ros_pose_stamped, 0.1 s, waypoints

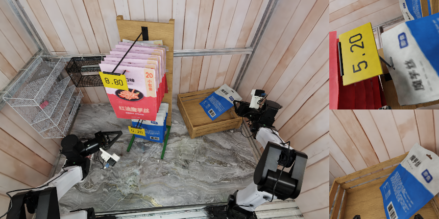R 456 -441 242, 96 15 -24, 5 -93 -36, 50. L 311 170 253, 43 -90 2, 33 13 -93, 2. Camera -94 -9 858, 66 -4 -75, -8 -100 -1
right_pose: {position: {x: 0.4558, y: -0.4412, z: 0.2419}, orientation: {x: -0.783, y: 0.089, z: -0.594, w: 0.163}}
right_gripper: {position: 0.0497}
left_pose: {position: {x: 0.3109, y: 0.1695, z: 0.2528}, orientation: {x: -0.028, y: 0.698, z: -0.658, w: 0.282}}
left_gripper: {position: 0.0022}

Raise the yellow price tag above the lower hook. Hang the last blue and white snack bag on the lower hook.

right_pose: {position: {x: 0.4728, y: -0.4793, z: 0.1917}, orientation: {x: -0.811, y: 0.138, z: -0.553, w: 0.130}}
right_gripper: {position: 0.0501}
left_pose: {position: {x: 0.3109, y: 0.1695, z: 0.2526}, orientation: {x: -0.028, y: 0.698, z: -0.658, w: 0.282}}
left_gripper: {position: 0.0020}
